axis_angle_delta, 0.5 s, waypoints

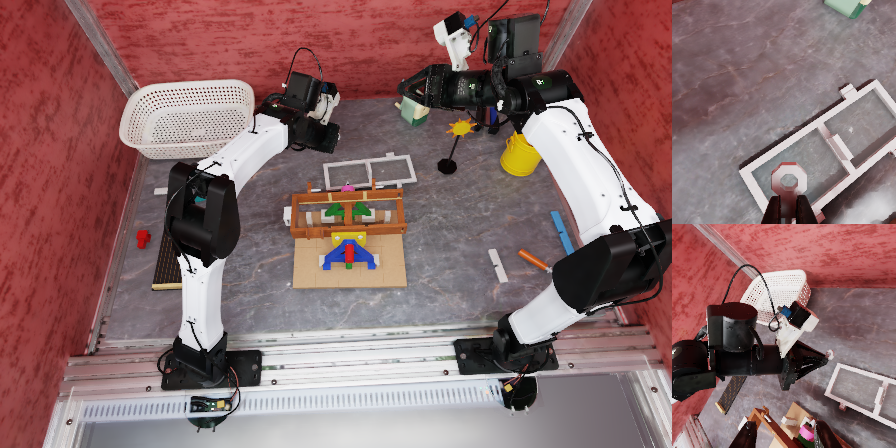R 408 -113 350, 52 74 -43, 46 -66 -59, 30. L 492 33 131, 46 -42 -78, -50 -85 17, 8. Camera -133 34 831, 49 0 -87, -5 -100 -2

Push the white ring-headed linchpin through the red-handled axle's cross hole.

right position: 1.0 0.0 1.0; rotation: 0.12 -0.92 -0.38 3.0; gripper: 3.1
left position: -2.6 -6.8 14.3; rotation: -0.27 -0.75 -0.61 35.0; gripper: 0.0
